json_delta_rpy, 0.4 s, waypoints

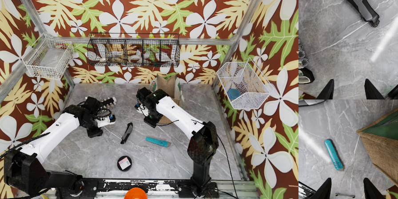R 299 -85 174, 17 -6 -98, 82 -55 18, 49. L 259 221 140, 18 -6 -98, -91 -39 -14, 47. Camera -120 -56 886, 63 0 -78, 1 -100 0

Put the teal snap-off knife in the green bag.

{"right": {"position": {"x": -23.9, "y": 21.6, "z": -98.8}, "rotation": {"roll": -4.3, "pitch": 14.8, "yaw": 13.6}}, "left": {"position": {"x": -0.7, "y": 0.2, "z": -0.2}, "rotation": {"roll": 0.0, "pitch": 0.1, "yaw": 0.0}}}
